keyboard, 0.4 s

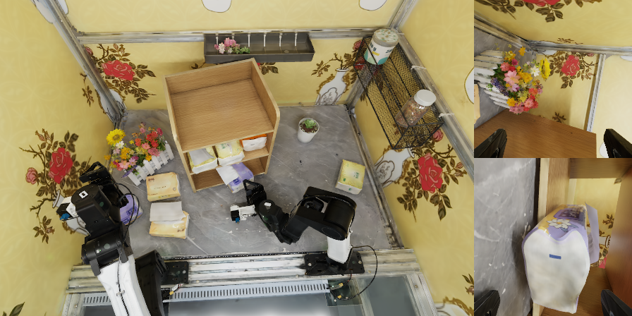R 47 918 394, -48 31 82, -16 -95 26, 88. L -370 644 313, -41 36 84, -16 -93 32, 88. Camera 977, 0 86 51, 100 0 0

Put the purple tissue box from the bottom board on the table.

R> a9 f5 w10
